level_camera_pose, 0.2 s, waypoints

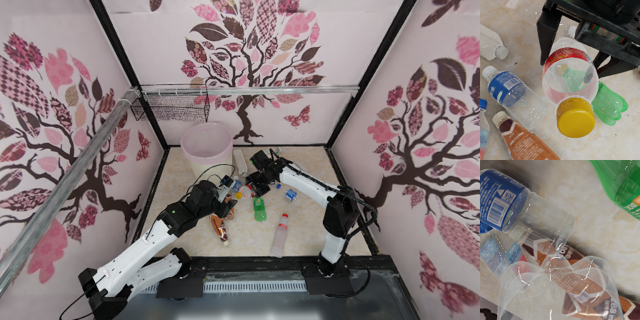R 47 733 427, -42 90 9, 50 32 -81, 58. L -49 640 336, 55 61 58, 72 0 -69, 55. Camera 897, -1 77 64, 100 1 0
R512683357458590509550532419058 L488660334555561558572500431055

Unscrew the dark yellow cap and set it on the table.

R512683357459591510551532420048 L488660334554561558573500432054
